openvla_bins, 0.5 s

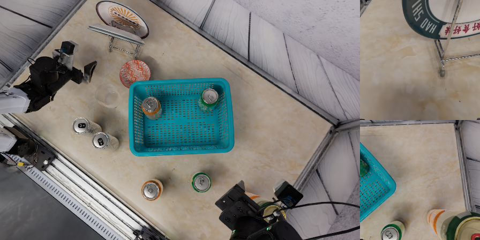R 164 169 535, 42 -33 84, 76 64 -13, 84. L -358 -229 934, 41 -67 62, 87 50 -3, 88. Camera 960, 0 -18 -98

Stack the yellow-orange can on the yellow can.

99 106 152 125 121 101 247 128 128 128 128 128 128 255
